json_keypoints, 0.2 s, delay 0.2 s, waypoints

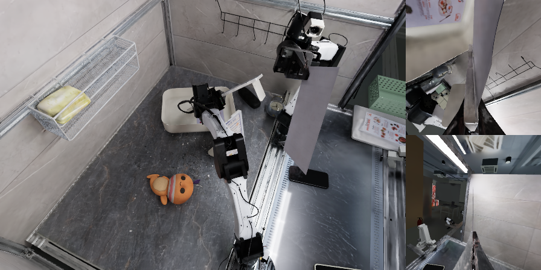R 36 20 601, -33 90 30, 95 30 12, 1. L 314 -263 182, -18 -91 -36, 66 -39 64, 14. Camera 75 510 955, 24 -55 -80, -92 -40 0
{"right": {"points": [75.3, -87.5, 564.5, 26.5, 16.9, 599.7, 45.9, 23.1, 602.1]}, "left": {"points": [336.5, -152.9, 225.2, 325.6, -269.1, 192.6, 303.3, -256.0, 170.9]}}

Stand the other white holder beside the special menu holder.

{"right": {"points": [75.6, -87.7, 565.2, 27.3, 16.9, 600.0, 46.2, 23.0, 602.3]}, "left": {"points": [337.9, -152.3, 244.2, 324.5, -268.1, 214.3, 312.6, -261.3, 199.7]}}
